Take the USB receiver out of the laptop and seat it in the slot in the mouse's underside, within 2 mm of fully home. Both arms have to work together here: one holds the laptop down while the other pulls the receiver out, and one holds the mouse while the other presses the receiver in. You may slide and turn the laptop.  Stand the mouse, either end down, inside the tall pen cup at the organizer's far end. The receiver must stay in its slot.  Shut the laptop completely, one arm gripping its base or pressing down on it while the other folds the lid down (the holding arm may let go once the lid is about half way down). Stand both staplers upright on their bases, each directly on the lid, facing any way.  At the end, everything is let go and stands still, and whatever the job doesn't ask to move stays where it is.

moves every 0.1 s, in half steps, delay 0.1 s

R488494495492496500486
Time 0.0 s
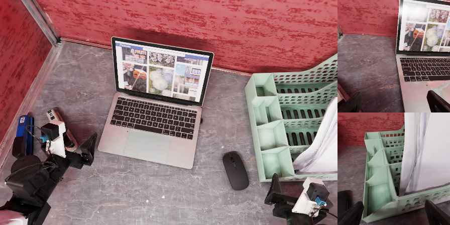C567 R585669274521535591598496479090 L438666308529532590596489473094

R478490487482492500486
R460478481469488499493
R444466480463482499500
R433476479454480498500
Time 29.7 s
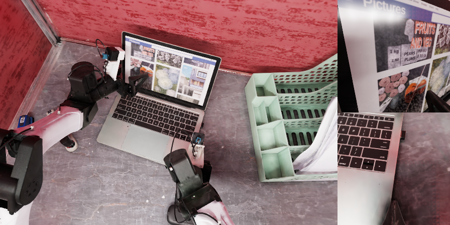C567 R519690292512579560598500480000 L477671363575523562566478428091

R415484473501498522500 L628502414492570494500
R422484481501494522500 L617502413492562494500
R419484480499494523500 L616500409492564494500
R415484479500496525500 L620500408492564494500
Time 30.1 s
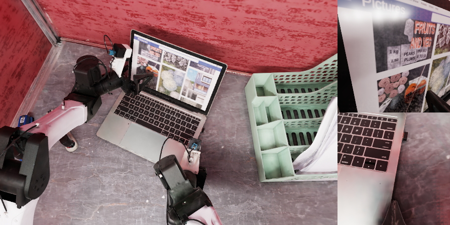C567 R517690289516578560597500474000 L482671364581523554558478421091

R418484484499492523500 L614500409492562494500
R423484489499488523500 L604500408492554494500
R429484496499486523500 L591500409492548492500
R445488492494488518500 L567498429494538493500
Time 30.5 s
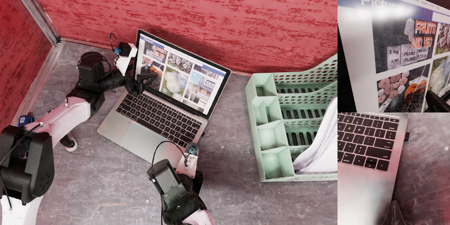C567 R515690287518578560595500470000 L485671364584523549553479418091

R461494484490488511500 L547498448495528495500
R478490476484490504500 L525496467498518499500
R493488471481492498500 L504494489500508500500
R497488470481494498500 L500496492500506500500
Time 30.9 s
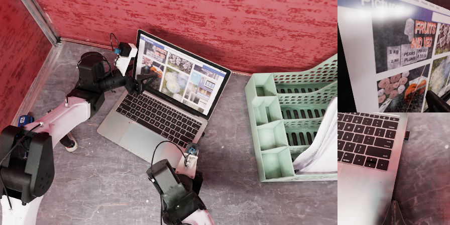C567 R515690286518580558596500471000 L485671364585523548553479418091

R505468468485494499500 L480490486
R513446468490494500500 L459484483500504500500
R516436472490484502500 L437478476500502498500
R514432480493476504500 L414464477502498500500
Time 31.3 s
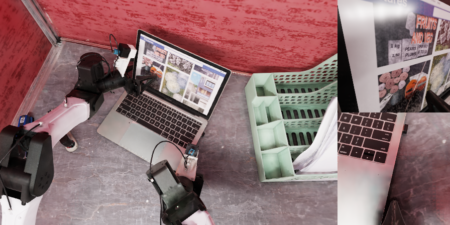C567 R516687282517582554597498474000 L480676361584527547553474420091

R512442489495472503500 L418434484510498498500
R514456499492464502500 L430412484510496508500
R516466508490454500500 L443412474504496518500
R515466521492446500500 L456432453494494528500
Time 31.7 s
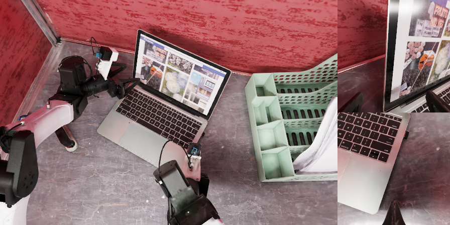C567 R519683282509585552599496489000 L467670360580531551559475423091

R514460532494442501500 L463456439484490537500
R512456542497438503500 L469484419477488540500
R508450552497436505500 L470502406471486544500
R504448561499436506500 L479512394471488544500
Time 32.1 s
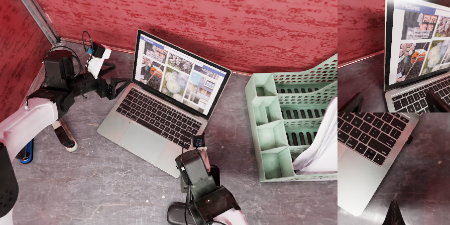C567 R524680289497587549599497513000 L463668351570550552568477430091

R505460556497436505500 L485512391471488544500
R500486533494448501500 L488504413479492534500
R504500524489448498500 L486504415481490533500
R506498525489446498500 L483508410480488536500
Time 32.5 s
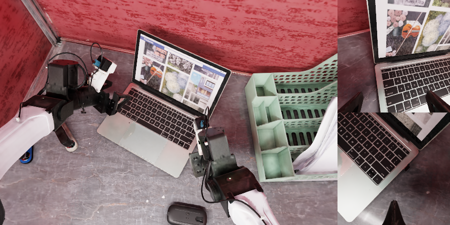C567 R527679297487588546594496534000 L462670338557567547575481437091

R503490528492454502500 L483508418483490531500
R507486531494452501500 L488506414481490531500
R511490528492452502500 L487506419481488531500
R505492521492456502500 L485506428482488527500
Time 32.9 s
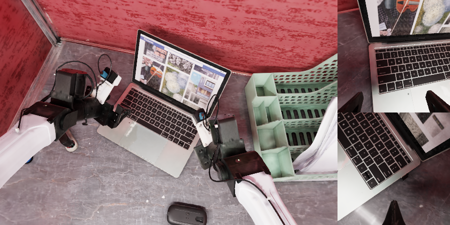C567 R529678304480588542587496549000 L462673329545578543579487441091

R506496515490456502500 L486508431482488527500
R503498505490456502500 L484508440482488527500
R502496508491458504500 L482508443481488525500
R502494501493466504500 L485500452486490520500
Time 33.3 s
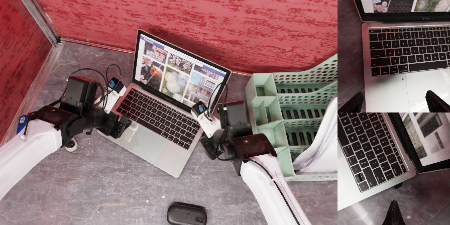C567 R531679309475590537577496563000 L462677321533587536583492445091

R501494498491468504500 L485496464488490519500
R499494494491468504500 L486494475490490519500
R498494499493468506500 L489494480490490519500
R499496494491470506500 L492500481488490517500
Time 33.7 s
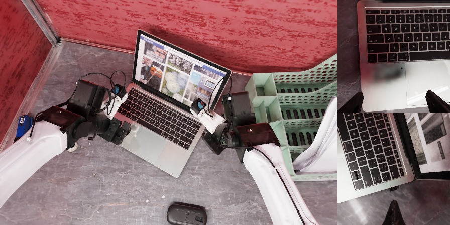C567 R532679311471591531568496573000 L461677318522592533586498449091

R500498490491474506500 L491510480485492516500
R498500490491464504500 L489516478487494513500
R497502488489454505500 L489514478490496509500
R497500486491462504500 L492506481493498506500
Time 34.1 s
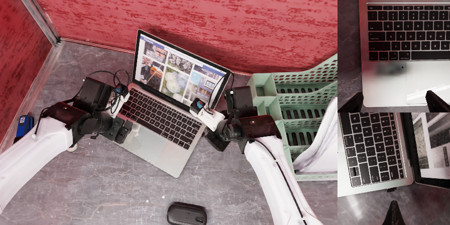C567 R532680314469591527558496581000 L461678317518594530587499451091

R496500476489474507500 L494502485495498503500
R497496468487484507500 L494502485
R493492477492490508500 L497502486
R494490483494492510500 L497502488
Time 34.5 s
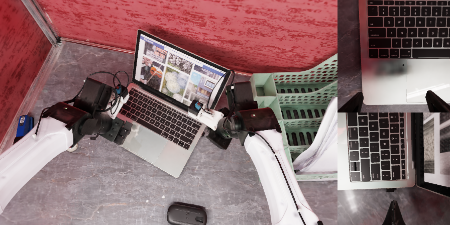C567 R533681313468592522551497586000 L460679316517594529588500452091

R494490485494494510500 L498500490
R495490489496496507500 L499500494
R499490494497498505500 L499498496
R498492499
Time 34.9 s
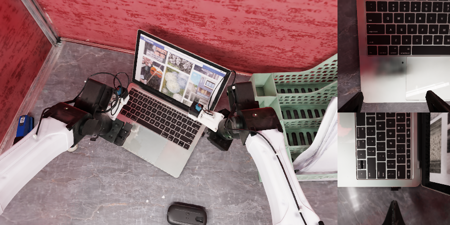C567 R532680311465592519549501587000 L460679315516595528588500452091

hold
hold
hold
hold
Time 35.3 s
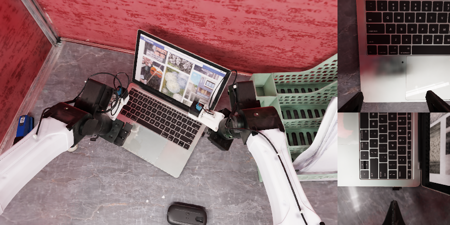C567 R532679311464591518549502587000 L460679315516595527588499452091

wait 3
L500496500
L500496502
L500494502
L500494502
L500494502
R500516502502500500534 L504514501502502500492
R503528503502500500534 L510530500502502500492
R502528501502500500522 L510530500502502500489
R501526504 L509528504502502500493
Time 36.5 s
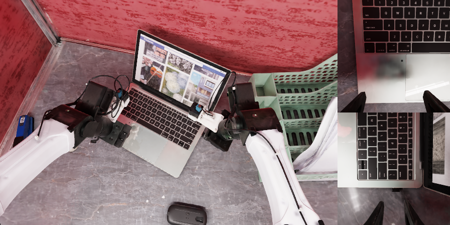C567 R532683310464592518549502587033 L461682314516595527587499451078

R502524508 L507524511
R502526508 L502526510
R502526508 L501530506
R501524506 L501532504
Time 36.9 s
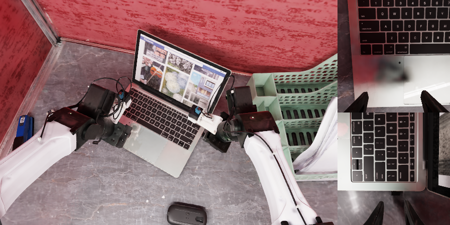C567 R532687311464591519549501587033 L461682314517594529587500451076

R499522504 L501534504
R495520503 L501536504
R491520506 L501542504
R489518507 L499544502
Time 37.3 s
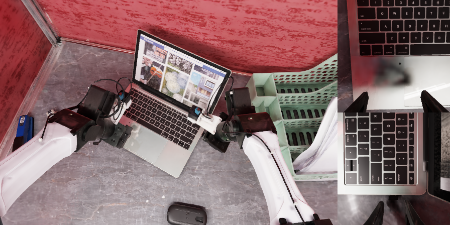C567 R532689312464591519549501587033 L462683314517594530587500451076

R494510508 L499542502
R496498509 L499540502
R495498505 L499536502
R495498505 L499536502
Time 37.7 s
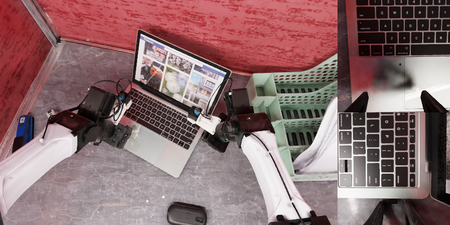C567 R532691312464591519549501587033 L462684315517594530587500451076

R495498505 L499536502
R495498505 L499536502
R497498505 L498530500
R497498503 L498514500
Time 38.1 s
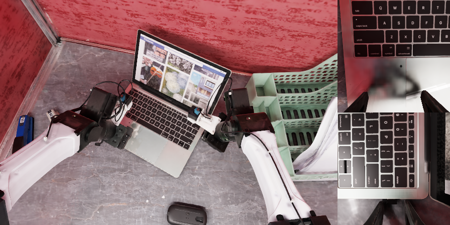C567 R532691312464591519549501587033 L462687314516595528587500451076

L499506502
L500506502
L500506502
L500506502
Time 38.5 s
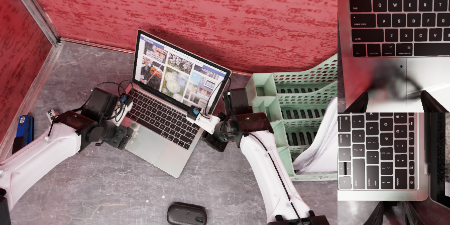C567 R531691313464591519549501587033 L462687314516595528587500451076

L500506502
L500506502
L500506502
L500506502
L502506501
L502506501
R498498499500502500467 L499512494496500501500
R496498499500502500467 L495518487493500504500
R494498499502502500486 L491528478487500505500
R494498501502500500488 L486538468483500508500
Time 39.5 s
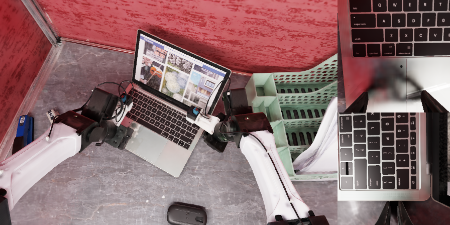C567 R531691312464591519550502587013 L462687315516595529587501451076

R494498501502500500488 L482548459480500509500
R496498501502500500488 L478558450474500512500
R501502498501502498490 L478558452474500510500
R509504494499502496490 L478556452474500510500
R514508490496504493490 L478556452476500510500
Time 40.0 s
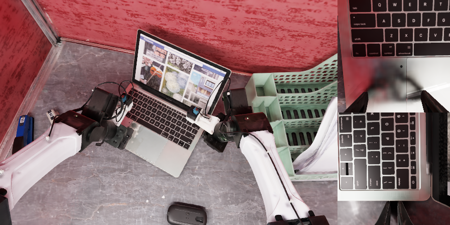C567 R531691312464591519550502587013 L462687315515595528587501451076

R520510489494504491490 L478558452476500510500
R529512483494506491490 L478558452476500510500
R536514477491506490490 L478556452476500510500
R541514474491506490490 L478556452476500510500
R542512470491504490490 L478558452476500510500
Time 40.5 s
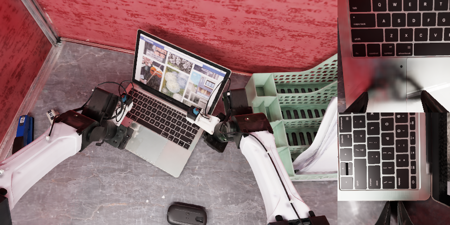C567 R531691312464591520550501587013 L462687315515595528587501451076

R548510466489504490490 L478558452476500510500
R553508463489504490490 L478558452476500510500
R551496463488504491490 L478556452476500510500
R551484463488504491490 L478556452476500510500
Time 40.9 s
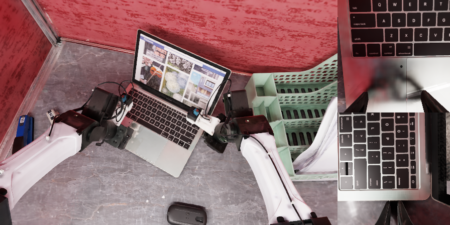C567 R531691312463591521550500587013 L462687315515595528587501451076

R551466463485504489490 L490532474487500505500
R551448463485504489490 L501508494498500500500
R545424446485500489490 L501494496
R531406439489492490490 L499480496
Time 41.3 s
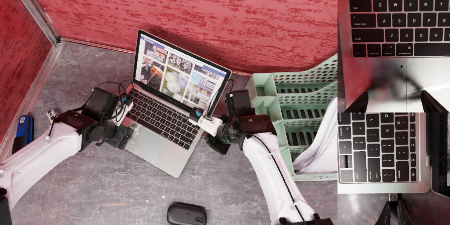C567 R534689308467593516551503586013 L462687315516595528587500450076

R521396440496488493490 L500470498500500500500
R507402426499486494490 L501458498501504496500
R502418411497484495490 L503444497505510488500
R498440398495484495490 L506432499507514486500
